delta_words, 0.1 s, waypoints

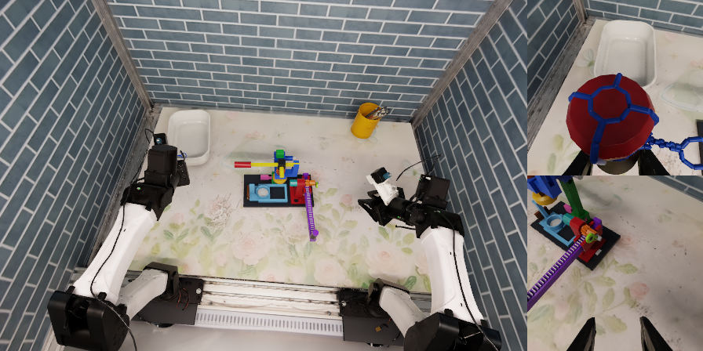R 323 728 353, -45 67 59, 79 0 61, 40. L -254 703 437, -15 66 74, 98 -1 21, 39. Camera 911, 2 86 51, 100 -2 0

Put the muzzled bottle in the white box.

R left 1 tipaway 0 close 1 L left 20 up 27 away 61 tipaway 2 cw 3 tipleft 2 close 10
